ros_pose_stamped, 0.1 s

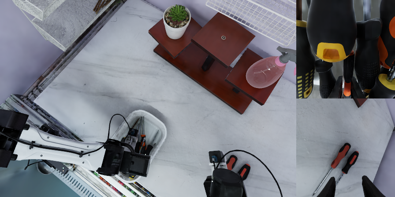R 250 -240 129, 60 -17 -78, 52 -65 55, 43. L 100 51 17, -1 -10 -100, 30 -95 9, 15. Camera 148 -5 759, 26 17 -95, 57 -82 0
right_pose: {position: {x: 0.2503, y: -0.2396, z: 0.1295}, orientation: {x: 0.870, y: 0.363, z: 0.260, w: 0.209}}
right_gripper: {position: 0.0429}
left_pose: {position: {x: 0.0999, y: 0.0509, z: 0.0167}, orientation: {x: 0.988, y: 0.149, z: -0.014, w: 0.047}}
left_gripper: {position: 0.0147}

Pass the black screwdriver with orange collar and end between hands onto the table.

right_pose: {position: {x: 0.2504, y: -0.2397, z: 0.1296}, orientation: {x: 0.870, y: 0.363, z: 0.260, w: 0.209}}
right_gripper: {position: 0.0341}
left_pose: {position: {x: 0.0997, y: 0.0510, z: 0.0155}, orientation: {x: 0.988, y: 0.150, z: -0.014, w: 0.047}}
left_gripper: {position: 0.0000}
